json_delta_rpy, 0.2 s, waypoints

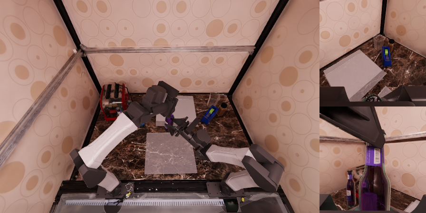R 300 3 223, 67 71 21, 73 -68 -2, 45. L 303 0 341, 63 -62 -47, -70 -71 0, 28. Camera -125 62 876, 64 -1 -77, -1 -100 0

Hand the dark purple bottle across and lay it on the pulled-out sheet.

{"right": {"position": {"x": 2.9, "y": -4.5, "z": 6.0}, "rotation": {"roll": 0.4, "pitch": -1.3, "yaw": -1.6}, "grip": 0.33}, "left": {"position": {"x": -1.2, "y": 1.3, "z": -13.4}, "rotation": {"roll": 1.3, "pitch": 1.7, "yaw": 0.1}, "grip": 0.42}}
